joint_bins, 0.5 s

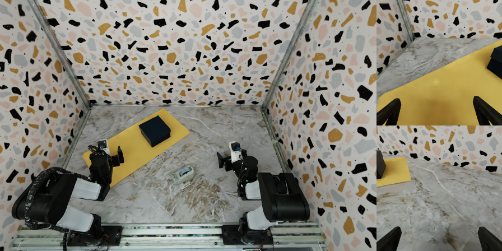R joints -1 85 9 60 -17 -8, 344 -261 93, 93 27 -26, 30 -95 5, 93. L joints -7 86 11 59 -20 -1, 349 317 95, 94 22 -26, 21 -97 -7, 93. Camera -145 -44 875, 64 -3 -77, -1 -100 2

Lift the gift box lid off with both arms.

150 142 168 90 121 121 201 136 103 150 69 168 144 255
